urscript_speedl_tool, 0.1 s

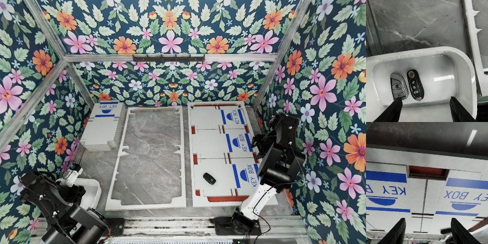R 367 784 419, -29 96 -1, 11 2 -99, 61. L -487 808 234, 1 95 32, 98 6 -21, 65. Camera 916, 0 79 62, 100 0 0

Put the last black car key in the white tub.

speedl(in_tool([0.000, 0.000, 0.000, 0.00, 0.00, 0.00]), a=5) # right
rq_move(91) # right
speedl(in_tool([0.086, 0.114, 0.013, -0.24, 0.06, 0.44]), a=5) # left
rq_move(76) # left
